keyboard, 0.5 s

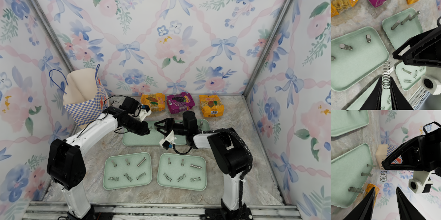R -63 731 501, -95 16 25, -16 -99 2, 44. L -120 733 474, 47 86 19, 80 -33 -49, 16. Camera 878, -3 76 64, 100 3 0

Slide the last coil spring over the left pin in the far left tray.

R> a16 r1 w6 L> f1 j1 x16
